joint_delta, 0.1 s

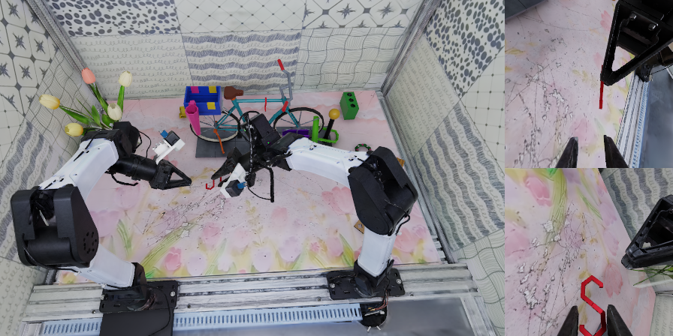R joints 39 106 74 -19 -47 -98, 270 80 155, -15 84 -53, 48 53 70, 21. L joints -1 91 65 -66 53 45, 267 172 166, -4 -81 -58, -67 -41 62, 20. Camera -117 2 858, 51 -2 -86, -5 -100 -1

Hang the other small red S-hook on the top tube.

R498500505497497503479 L486543531445532541499
